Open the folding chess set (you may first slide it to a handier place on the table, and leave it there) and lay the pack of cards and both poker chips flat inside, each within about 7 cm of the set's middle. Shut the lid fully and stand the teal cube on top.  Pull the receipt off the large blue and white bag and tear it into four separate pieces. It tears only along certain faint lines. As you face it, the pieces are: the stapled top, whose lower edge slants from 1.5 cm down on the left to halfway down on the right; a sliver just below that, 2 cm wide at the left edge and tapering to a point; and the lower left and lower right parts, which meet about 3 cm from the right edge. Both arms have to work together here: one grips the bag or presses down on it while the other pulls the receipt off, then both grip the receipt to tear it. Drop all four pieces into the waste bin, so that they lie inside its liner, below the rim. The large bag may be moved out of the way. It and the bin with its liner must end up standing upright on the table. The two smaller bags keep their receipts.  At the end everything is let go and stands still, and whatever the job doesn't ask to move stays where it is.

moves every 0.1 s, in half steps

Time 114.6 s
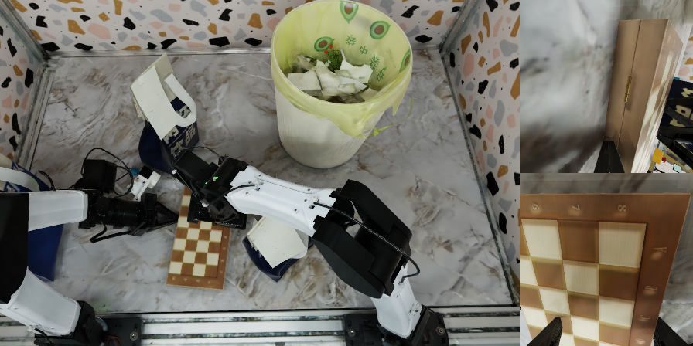C566 R473699314479598507598521493075 L451704316580559509559420508000

R496498499 L503496497
R496498499 L503496497
R496498499 L503496497
R494498500 L503496497
R496498502 L503496497
R496498502 L503496497
R496498502 L503498497
R496498502 L501498499
R496498502
R496498502
R496498502
R496498502
R497498500
R496498502
hold
R493494502
R489490503502498504500
R487484502
R486478504
R485468502
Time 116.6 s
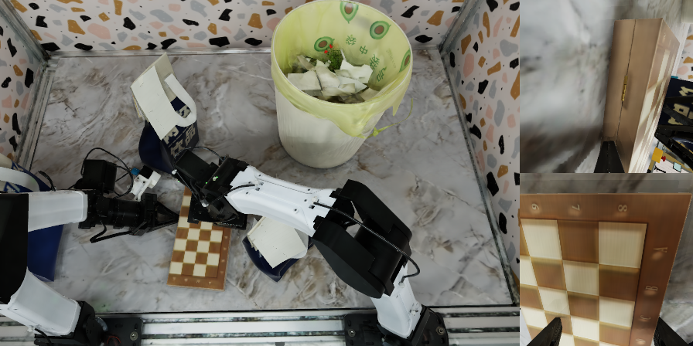C566 R473699314480598507598520493075 L452703315581558509558419507000

R483460504
R480450504503500505500
R478442504503500505500 L499504501
R472432504503500508500 L497504503
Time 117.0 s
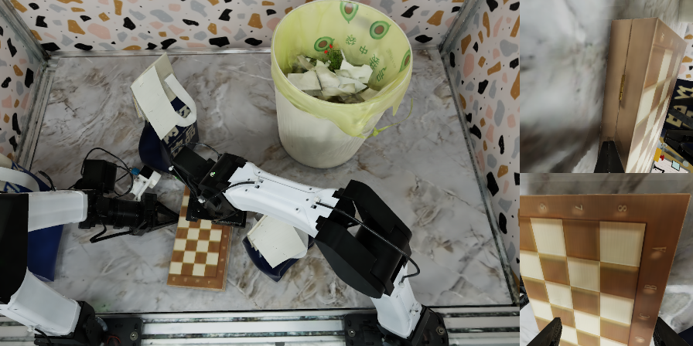C566 R473695314481598506598519493075 L452703315581558509557418507000

R468424506503498508500 L499504501
R461418505505498512500 L499504501
R455416505504500517500 L499504501
R451424504504500520500 L497504500
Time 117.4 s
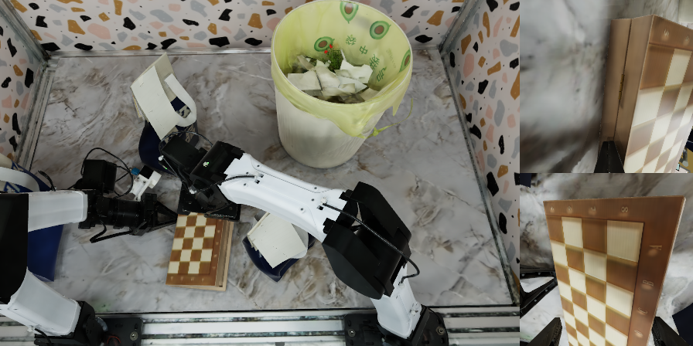C566 R470686315479598506598521493075 L452703315581557509557418507000

R449430503504500520500 L497504500
R452440503502500518500 L497504500
R462458501501500514500 L492506503
R476478500500500508500 L485506505499498504500
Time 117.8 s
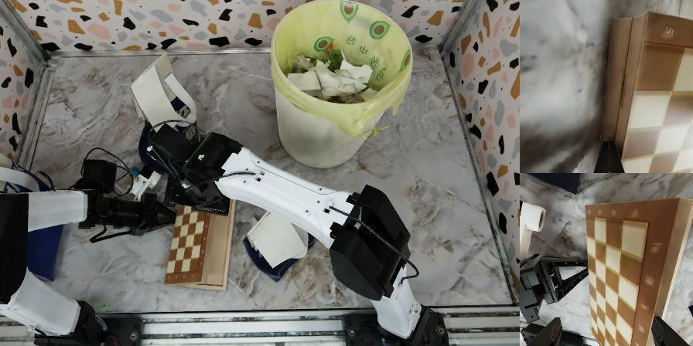C566 R464678316472596508596529494075 L452703315581558508557418507000

R493490499 L486506506
R501490499 L488506505
R505486497 L489506503
R510482498 L490508505
